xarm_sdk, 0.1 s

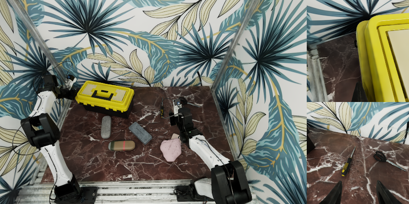R 397 -216 187, 88 14 -46, 19 -98 8, 54. L 570 416 154, 63 -25 -73, -36 -93 1, 0. Camera -86 -82 925, 60 -1 -80, -1 -100 0
right.set_servo_cartesian([397.3, -216.4, 186.9, 170.3, -62.4, 19.8])
right.set_gripper_position(485)
left.set_servo_cartesian([569.9, 416.0, 153.9, 178.9, -43.0, -20.1])
left.set_gripper_position(0)

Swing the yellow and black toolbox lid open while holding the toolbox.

right.set_servo_cartesian([397.2, -175.7, 211.0, 171.1, -59.2, 28.6])
right.set_gripper_position(480)
left.set_servo_cartesian([566.7, 397.4, 168.0, 179.4, -43.9, -20.2])
